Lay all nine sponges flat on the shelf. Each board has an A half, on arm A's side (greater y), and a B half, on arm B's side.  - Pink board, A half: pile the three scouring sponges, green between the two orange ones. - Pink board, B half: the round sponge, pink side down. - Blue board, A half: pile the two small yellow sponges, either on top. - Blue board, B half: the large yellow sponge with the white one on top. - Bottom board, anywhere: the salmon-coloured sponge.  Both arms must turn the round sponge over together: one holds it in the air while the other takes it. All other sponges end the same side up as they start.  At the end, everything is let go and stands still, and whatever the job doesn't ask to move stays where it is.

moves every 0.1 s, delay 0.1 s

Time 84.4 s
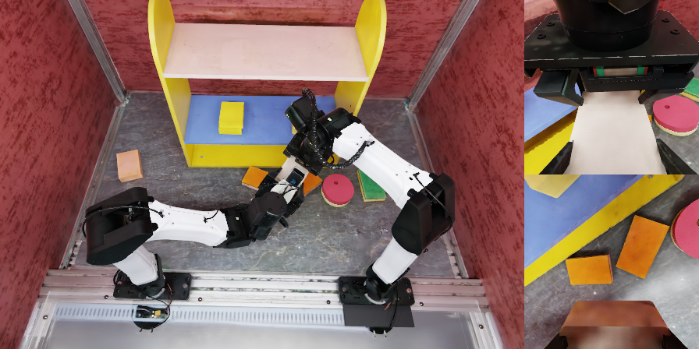C558 R530684373488595530583525451057 L523680359546522586582528450061

L500500499501500500486
L500500499501500500486
L500500499501500500493
R499499501500500500535 L500500500500500500493
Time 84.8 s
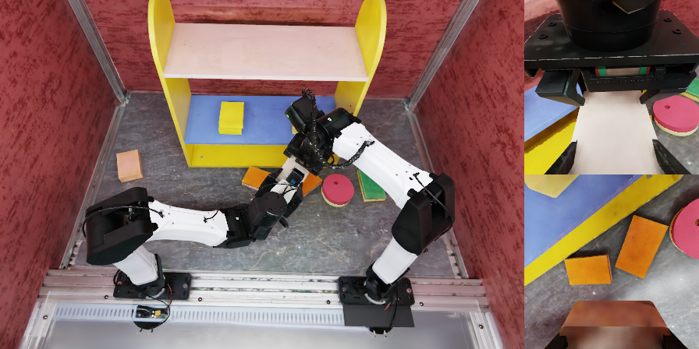C558 R530684373489595529583525451057 L523680359546522586582528450058

R499499501500500500535 L500500500500500500493
R499499501500500500522
R499498501
R501483496
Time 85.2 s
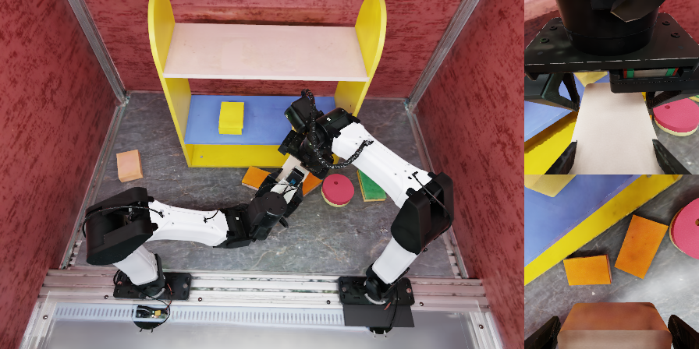C558 R530684373489595529583525451090 L523680359546522586582528450058

R503469491 L500499500
R508456490
R514452488502500500500
R515465487
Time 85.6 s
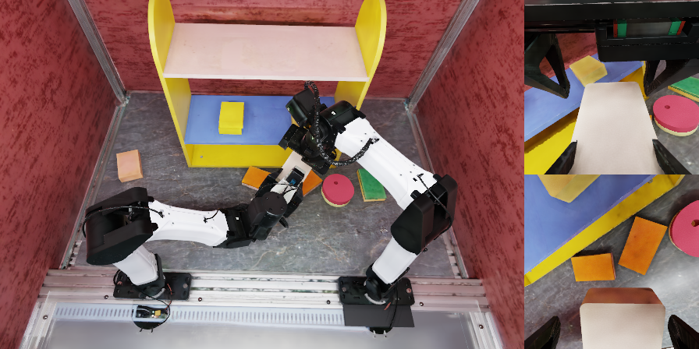C558 R530678373488595530583526451090 L523680359546522586582528450058

R524470486502499496500 L502498504500497499490
R534468487505498495500 L505497508499494497490
R541461490509497495500 L508496512499491496490
R546459491512496494500 L511495516498488495490
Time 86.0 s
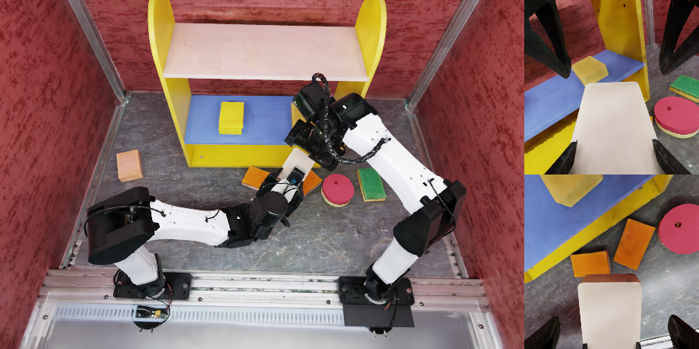C558 R535670370490595531584525451090 L524679360544521587583527452057

R547461491514495493500 L510496519497486494490
R547466491514495492500 L509497520497485494490
R535478493510495493500 L504500514498488496490
R535484492509495491500 L503501515498487496490
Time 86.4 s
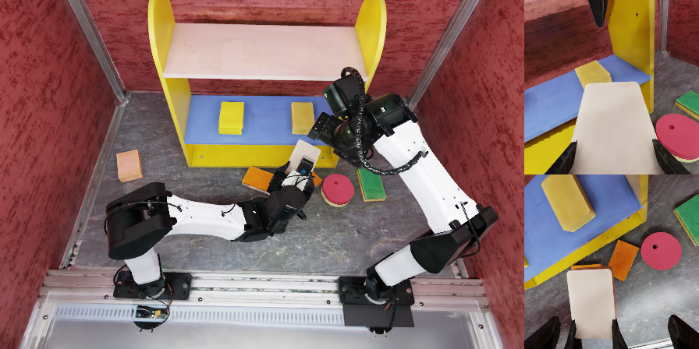C558 R548658368492590543586528457090 L529677364536520591590520461057

R537486492510495490500 L503501517497486496490
R544482492512495489500 L507499521497484494490
R533481494511496493500 L503501517498488496490
R532478496513495493500 L500504518498487497490
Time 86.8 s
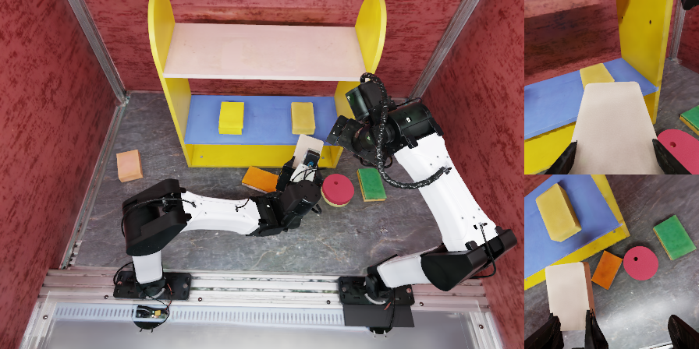C558 R559655365498587549589524461090 L533675369527519594595514470057

R533480496514495491500 L500505519498485497490
R540480496515495490500 L505503522498484495490
R542475494517495489500 L505502523499482494490
R541472493518495488500 L503504523499482494490
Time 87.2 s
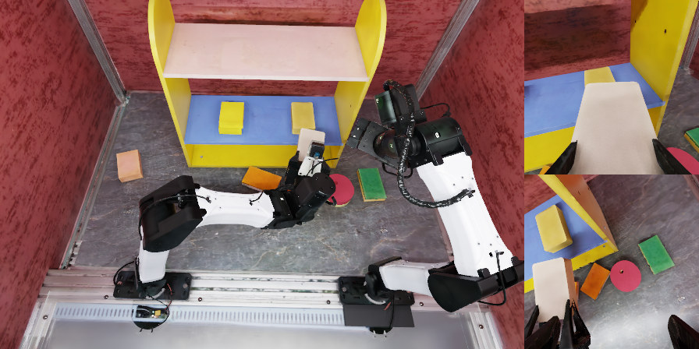C558 R568651363502582557591522465090 L535674373518519596598508480057

R535474494517494488500 L501505523499482495490
R533474495518494487500 L496507516499487499490
R533473495518494486500 L492508509499491501490
R526475496517494488500 L491508504499494503490
